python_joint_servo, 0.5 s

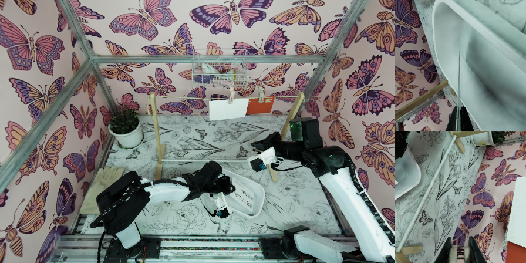R joints 15 65 75 -53 -25 -104, 276 -157 315, 54 58 -61, 50 36 79, 18. L joints -56 96 50 8 18 116, 206 -95 107, 16 -80 -58, 9 60 -79, 1. Camera -117 57 865, 65 0 -76, 1 -100 0
right.servo_j([0.258, 1.127, 1.316, -0.919, -0.440, -1.807])
right.gripper.move(0.018)
left.servo_j([-0.984, 1.682, 0.875, 0.136, 0.313, 2.032])
left.gripper.move(0.001)

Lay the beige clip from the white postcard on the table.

right.servo_j([0.258, 1.128, 1.316, -0.919, -0.440, -1.807])
right.gripper.move(0.014)
left.servo_j([-0.979, 1.711, 0.835, 0.213, 0.321, 2.028])
left.gripper.move(0.018)
